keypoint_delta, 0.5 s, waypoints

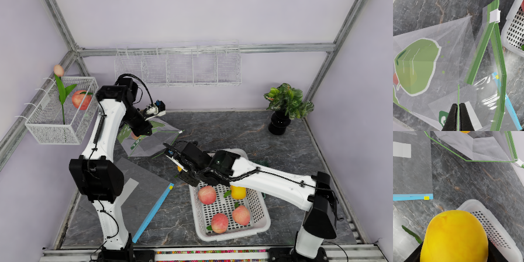R -32 667 390, -32 77 55, 52 -34 78, 60. L -193 636 526, 27 94 19, 56 1 -83, 1. Camera 875, 0 77 64, 100 1 0

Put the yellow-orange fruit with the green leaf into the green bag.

R439482516434353585457405534 L500500500497500504502500496
